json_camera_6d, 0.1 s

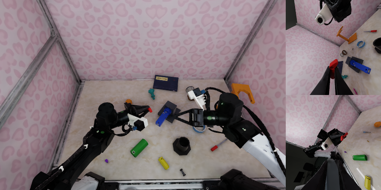R 138 87 609, -98 0 21, 20 10 97, 26. L 17 63 687, 91 -31 28, 18 90 39, 11. Camera 871, 0 -63 -78
{"right": {"position": [0.138, 0.087, 0.609], "rotation": [0.023, -0.995, 0.102, 0.205, 0.105, 0.973], "gripper": 0.026}, "left": {"position": [0.017, 0.063, 0.687], "rotation": [0.373, 0.304, -0.877, 0.184, 0.902, 0.391], "gripper": 0.011}}

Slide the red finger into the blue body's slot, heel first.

{"right": {"position": [0.138, 0.087, 0.609], "rotation": [0.023, -0.995, 0.102, 0.204, 0.104, 0.973], "gripper": 0.025}, "left": {"position": [0.030, 0.061, 0.668], "rotation": [0.318, 0.520, -0.793, 0.151, 0.797, 0.584], "gripper": 0.000}}
